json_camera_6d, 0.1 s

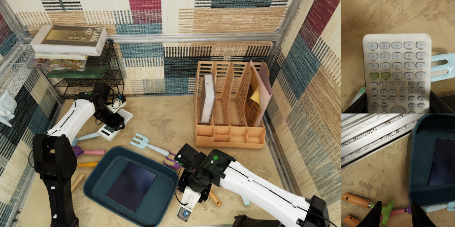R 55 283 729, -28 64 72, -88 -47 8, 44. L -258 45 973, 19 39 90, 83 43 -36, 78. Camera 899, -1 -63 -78
{"right": {"position": [0.055, 0.283, 0.729], "rotation": [-0.390, 0.610, -0.690, -0.879, -0.471, 0.081], "gripper": 0.044}, "left": {"position": [-0.258, 0.045, 0.973], "rotation": [0.526, -0.814, 0.247, 0.829, 0.427, -0.361], "gripper": 0.078}}

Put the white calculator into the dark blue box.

{"right": {"position": [0.054, 0.282, 0.730], "rotation": [-0.393, 0.609, -0.689, -0.878, -0.470, 0.086], "gripper": 0.044}, "left": {"position": [-0.257, 0.046, 0.970], "rotation": [0.522, -0.816, 0.249, 0.832, 0.423, -0.358], "gripper": 0.060}}
